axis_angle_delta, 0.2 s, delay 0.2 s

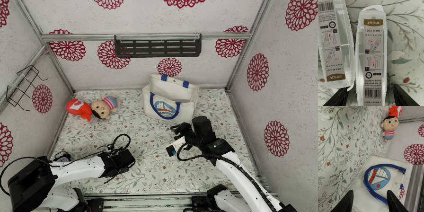R 259 -133 217, 57 60 -57, 46 34 82, 52. L 182 163 17, 38 13 -91, 29 -96 -2, 67. Camera -128 -56 892, 63 -1 -77, -2 -100 -1

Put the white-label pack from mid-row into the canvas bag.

right position: 0.1 0.7 0.9; rotation: 0.42 -0.78 0.46 4.1
left gripper: 6.8
